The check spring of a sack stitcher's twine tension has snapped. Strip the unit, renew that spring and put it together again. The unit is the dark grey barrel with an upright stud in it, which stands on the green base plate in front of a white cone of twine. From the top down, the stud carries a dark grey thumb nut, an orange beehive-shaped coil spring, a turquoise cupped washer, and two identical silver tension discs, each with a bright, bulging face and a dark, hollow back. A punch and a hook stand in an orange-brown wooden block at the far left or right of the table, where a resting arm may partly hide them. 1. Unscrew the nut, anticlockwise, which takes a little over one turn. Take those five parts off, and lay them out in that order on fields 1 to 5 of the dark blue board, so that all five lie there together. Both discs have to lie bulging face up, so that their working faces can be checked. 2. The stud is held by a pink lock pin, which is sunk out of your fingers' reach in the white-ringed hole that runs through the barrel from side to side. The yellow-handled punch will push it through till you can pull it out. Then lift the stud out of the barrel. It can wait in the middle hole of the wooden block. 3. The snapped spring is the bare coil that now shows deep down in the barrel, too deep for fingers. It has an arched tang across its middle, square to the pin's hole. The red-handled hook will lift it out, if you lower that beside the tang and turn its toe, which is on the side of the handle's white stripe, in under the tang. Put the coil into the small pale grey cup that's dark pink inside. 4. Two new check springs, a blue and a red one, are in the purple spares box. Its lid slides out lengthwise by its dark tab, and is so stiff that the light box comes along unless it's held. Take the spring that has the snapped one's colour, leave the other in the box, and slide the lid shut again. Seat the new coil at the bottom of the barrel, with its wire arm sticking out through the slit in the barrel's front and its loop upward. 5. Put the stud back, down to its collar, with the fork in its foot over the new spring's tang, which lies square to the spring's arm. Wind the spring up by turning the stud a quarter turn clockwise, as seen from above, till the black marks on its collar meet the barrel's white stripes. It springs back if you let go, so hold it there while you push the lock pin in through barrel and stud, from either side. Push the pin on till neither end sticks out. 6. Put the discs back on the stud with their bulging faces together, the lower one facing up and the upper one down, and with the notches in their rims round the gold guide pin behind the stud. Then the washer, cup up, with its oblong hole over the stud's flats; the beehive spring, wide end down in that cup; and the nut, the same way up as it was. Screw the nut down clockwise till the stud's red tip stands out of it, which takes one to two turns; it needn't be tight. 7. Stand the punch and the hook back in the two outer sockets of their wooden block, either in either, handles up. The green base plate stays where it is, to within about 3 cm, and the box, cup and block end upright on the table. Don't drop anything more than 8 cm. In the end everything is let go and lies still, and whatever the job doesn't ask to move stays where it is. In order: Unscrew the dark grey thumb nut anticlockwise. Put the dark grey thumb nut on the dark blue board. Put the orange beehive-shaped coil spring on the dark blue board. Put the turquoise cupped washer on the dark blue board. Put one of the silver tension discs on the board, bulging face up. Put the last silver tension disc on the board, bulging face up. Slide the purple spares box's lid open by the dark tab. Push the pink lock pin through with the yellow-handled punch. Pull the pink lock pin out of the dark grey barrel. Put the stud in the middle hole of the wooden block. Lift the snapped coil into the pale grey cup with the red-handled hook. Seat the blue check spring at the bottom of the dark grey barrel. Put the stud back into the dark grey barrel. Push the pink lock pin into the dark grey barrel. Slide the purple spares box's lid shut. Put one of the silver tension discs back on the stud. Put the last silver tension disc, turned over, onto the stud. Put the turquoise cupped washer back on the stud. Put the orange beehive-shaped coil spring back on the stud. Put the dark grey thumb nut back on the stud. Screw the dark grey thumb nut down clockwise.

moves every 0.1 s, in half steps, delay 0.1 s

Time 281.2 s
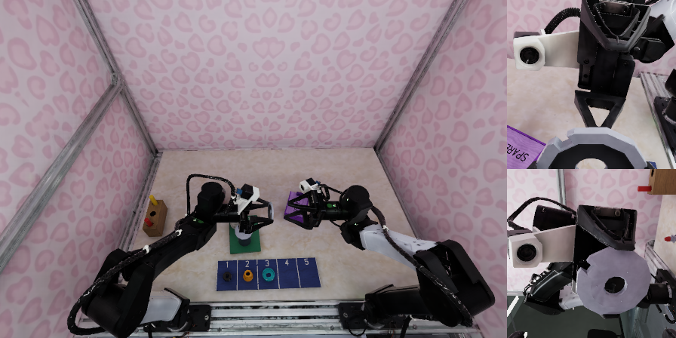C551 R524659336400498500498600500082 L515664338599510505506490401061

L501464484524512480500
L496464482521508485500
L497474484516506490500
L497482486512504491500
L495486487511504494500
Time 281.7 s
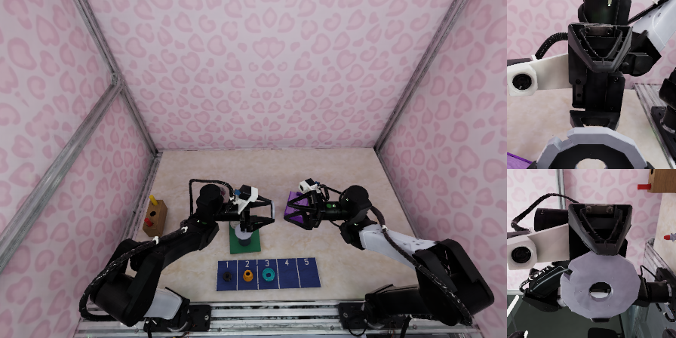C551 R524659336400498499498600500082 L515661338600503502502496400061

L496488489509502494500
L496490493507502496500
L497492497
L498494498
L498496500
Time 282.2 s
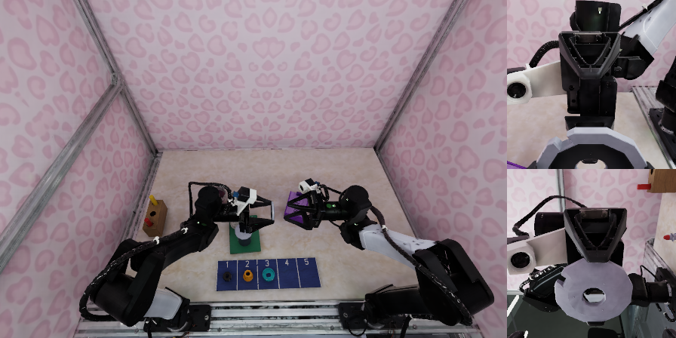C551 R524659336400498499498600500082 L515660336600500500500499400061

hold
hold
hold
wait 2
R482496500500506498500
R468494503500510498500
